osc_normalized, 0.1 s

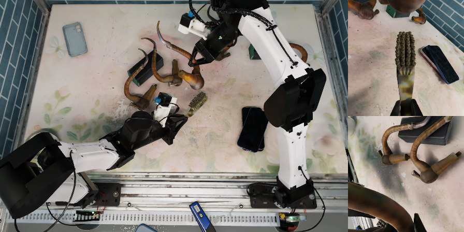R 384 -22 174, -16 60 -78, 76 -43 -49, 20. L 228 8 90, 49 -78 -38, -66 -62 43, 14. Camera -30 22 843, 34 2 -94, 1 -100 -1

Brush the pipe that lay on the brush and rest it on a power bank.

[-0.006, -0.007, -0.015, 0.097, 0.001, 0.026, 1.00, -0.031, -0.006, 0.026, -0.052, 0.098, -0.012, 1.00]
